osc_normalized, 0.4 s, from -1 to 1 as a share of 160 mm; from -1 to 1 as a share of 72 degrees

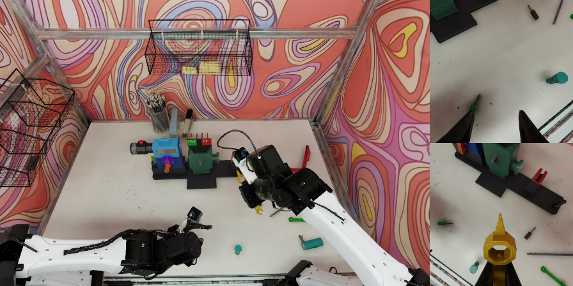R 229 -152 244, 48 29 -83, 54 -84 2, 13. L 133 10 114, 55 -38 -75, -56 -83 1, 50. Camera -129 -56 880, 64 0 -77, -1 -100 0

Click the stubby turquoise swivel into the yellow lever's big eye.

[0.002, 0.011, -0.005, -0.004, 0.000, -0.001, 1.00, -0.228, -0.497, -0.153, 0.018, -0.018, -0.116, -0.08]
